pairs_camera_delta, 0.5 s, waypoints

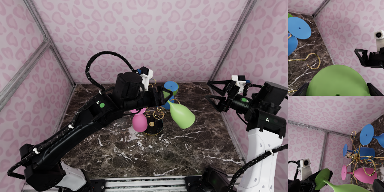R 265 -21 568, -74 -43 52, 27 52 81, 93. L 77 -3 561, 80 -14 58, 56 -14 -81, 74. Camera 858, 0 -64 -77

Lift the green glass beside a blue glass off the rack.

R: position x=-52 y=-1 z=-12 rotation rx=-4.4 ry=-3.9 rz=+11.3 grip=+1 | L: position x=-47 y=-41 z=+5 rotation rx=-8.8 ry=+9.1 rz=-27.3 grip=-12
